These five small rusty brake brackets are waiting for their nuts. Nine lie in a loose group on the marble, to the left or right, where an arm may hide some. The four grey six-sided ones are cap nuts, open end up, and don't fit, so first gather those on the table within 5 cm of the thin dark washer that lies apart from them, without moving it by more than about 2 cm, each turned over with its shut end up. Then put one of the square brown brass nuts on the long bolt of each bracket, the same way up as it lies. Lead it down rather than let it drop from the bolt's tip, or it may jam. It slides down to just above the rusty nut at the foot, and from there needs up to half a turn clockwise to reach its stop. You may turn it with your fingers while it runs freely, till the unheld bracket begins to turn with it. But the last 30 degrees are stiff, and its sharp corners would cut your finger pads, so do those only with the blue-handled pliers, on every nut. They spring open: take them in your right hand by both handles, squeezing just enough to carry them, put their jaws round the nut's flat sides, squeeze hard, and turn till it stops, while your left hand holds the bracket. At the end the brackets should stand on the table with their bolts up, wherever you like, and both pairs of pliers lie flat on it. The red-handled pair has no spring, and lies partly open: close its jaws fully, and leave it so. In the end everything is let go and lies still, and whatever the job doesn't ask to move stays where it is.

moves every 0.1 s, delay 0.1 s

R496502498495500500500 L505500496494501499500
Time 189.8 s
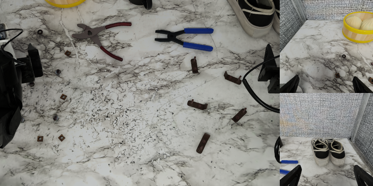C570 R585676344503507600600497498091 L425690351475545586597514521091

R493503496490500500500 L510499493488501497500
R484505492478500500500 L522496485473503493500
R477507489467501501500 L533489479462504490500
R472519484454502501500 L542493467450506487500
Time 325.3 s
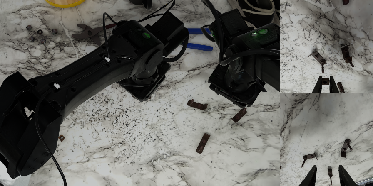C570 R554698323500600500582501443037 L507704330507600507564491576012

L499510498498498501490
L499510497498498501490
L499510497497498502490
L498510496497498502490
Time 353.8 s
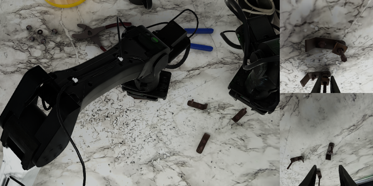C570 R564699319499600500582501443038 L507713328501600499595499470015

L500499500501549500500
L501499500501538500500
L501498501501524500500
L501498501501513500500
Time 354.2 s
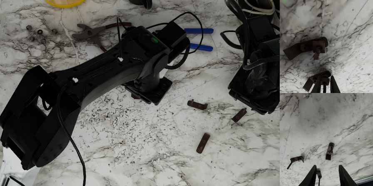C570 R564699319499600500582501443038 L507713328500600499578499438015

L501498502501507500500
L501498502501504500500
L500498502
L501498502
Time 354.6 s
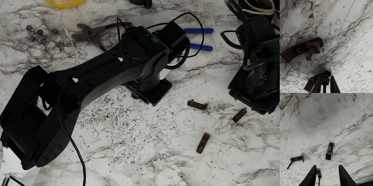C570 R564699319499600500582501443038 L507713328500600499575499434015

L501498502
L500498502
L501498502
L501498502
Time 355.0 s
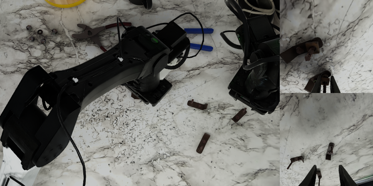C570 R564699319499600500582501443038 L507713328500600499574499433015

L501498502
L501498502
L501498501
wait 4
L500500499499515500500
L500500499499529500500
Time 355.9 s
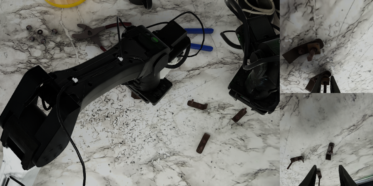C570 R564699319499600500582501443038 L507713329500600500573499432015

L500500499500542500500
L499501499500548501500
L499502498499537501500
L499502499499523501500
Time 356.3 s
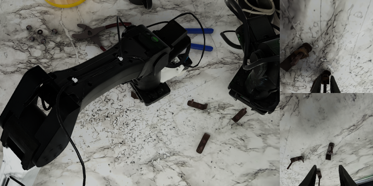C570 R564699319499600500582501443038 L507712329500600500542500409015

L499501499499512500500
L499502499499507500500
L499503498499504500500
L499502498
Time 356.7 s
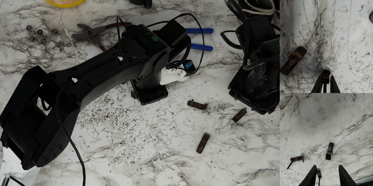C570 R564699319499600500582501443038 L507712329500600500533500406015

L499502498
L499502499
L499502499
L499502499
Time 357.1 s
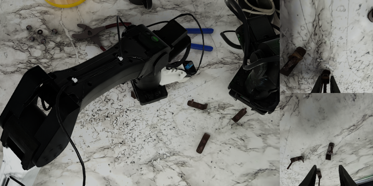C570 R564699319499600500582501443038 L507712329500600500531500405015

L499502499
L499502499
L499502499
L499502499
L499502498
L499502498
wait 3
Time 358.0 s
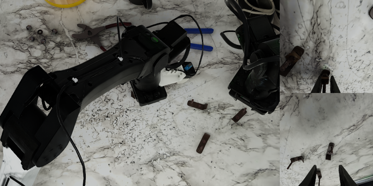C570 R564699319499600500582501443038 L507713328500600499531499405015

hold
L500500501500500500506
L501500501500500500506
hold
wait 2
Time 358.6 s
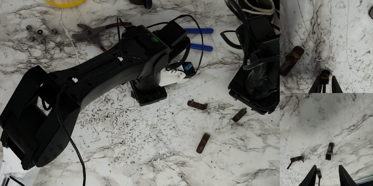C570 R564699319499600500582501443038 L507713328500600499531499405020

hold
L501495501
L501490501
L500478500
L499468500500499500500
L491465499500490500500
L483465497500480500500
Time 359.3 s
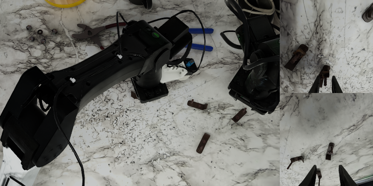C570 R564699319499600500582501443038 L508707329500600499532499405020

R489500501500505500500 L469472495500463500524
R479500503500511500500 L458476498501449499524
R454500507500525500500 L449482498501438499513
R433501511499537500500 L451487501502433499500
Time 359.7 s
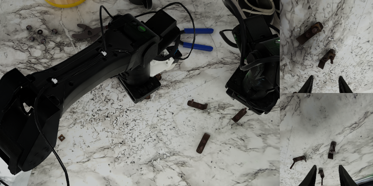C570 R559698320499600501577502437038 L496703328498600497567499426043

R430508510498542500500 L455490502503431499500
R438513507498543500500 L457491503504431498500
R463521503498534499500 L457491502504430498500
R477525503499524499500 L456490503504430498500
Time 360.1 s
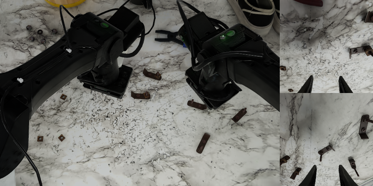C570 R537701323499600501553501415038 L480703327498600496599501484043

R490525503499514500500 L457490503504430498500
R495524502500508500500 L456491502504430499500
R497521499499504499500 L457493501504432499500
R498519497499503499500 L458495500504433499500
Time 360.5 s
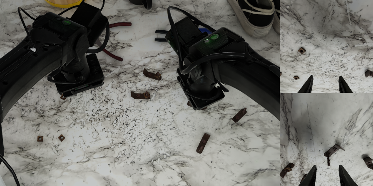C570 R535706324498600501543502410038 L465702328499600497587502550043

R498515497 L466503501505445499500
R499512496 L473510502505457498500
R499510495 L485519504506473498500
R500509495 L492523506507485498500
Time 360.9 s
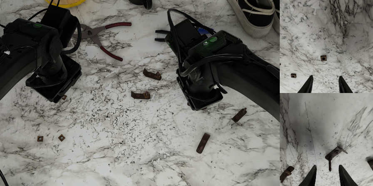C570 R535707325497600503541504409038 L455706327500600498554501584043

R500509494497500498500 L497519507506492498500
R500509494497500498500 L498514507505496499500
R500508494497500498500 L498510506503497500500
R501506495 L497510501
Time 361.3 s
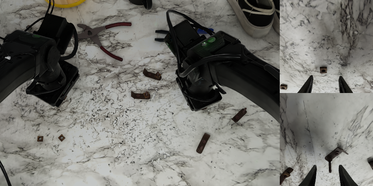C570 R535709324498600501541502409038 L455711329502600504550496586043

R501503497 L496511497498498501500
R501501499 L496510495497498501500
L496508495497498501500
L496507495497498501500
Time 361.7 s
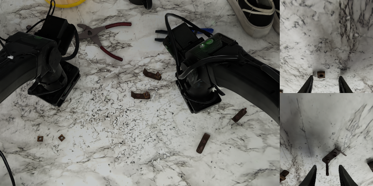C570 R535710324499600500541501409038 L455713329501600502550497587043

L496505496498498501500
L497504496
L497503496
L497503496
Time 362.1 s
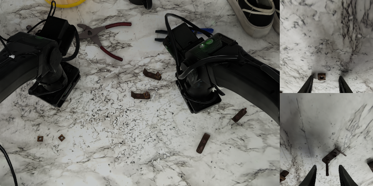C570 R535710324499600500541500409038 L455714329501600502550498587043

L497503496
L497503496
L497502498
L498501499
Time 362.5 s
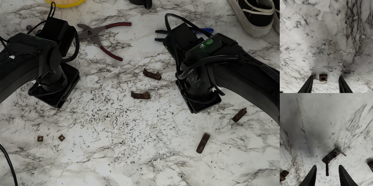C570 R535710324499600500541500409038 L454715328501600501549499587043

hold
hold
hold
R500499500500500500462 L499500500500500501470
R500499500500500500462 L499500500500500501470
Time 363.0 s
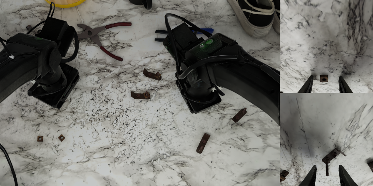C570 R535710324499600500541500409016 L454715328501600501548499588030

R500499501500500500484 L499500500500500501483
hold
hold
hold
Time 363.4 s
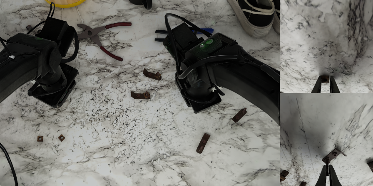C570 R535710323499600500541500409004 L454715328501600501548499588014

hold
hold
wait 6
R500494500 L500500499500500499487
R499488500 L500500499500500500487
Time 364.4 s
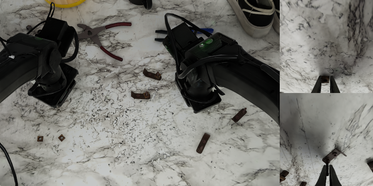C570 R535710324499600500541500409004 L454715328500600501548499588012

R499476500501497500496 L501500499
R499465499501495500496
R495465496501479500496 L500495500
R491468493501464500496 L500490500
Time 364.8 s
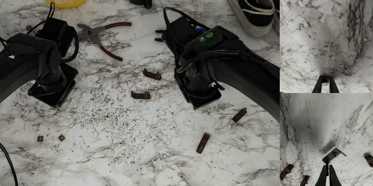C570 R534703325499600500545500411004 L454715328500600501548499588012

R485477489501444500496 L500479500
R481484488501431500496 L500467500
R478490488502423500496 L501461503
R477494490502419500496 L501459504503499499490
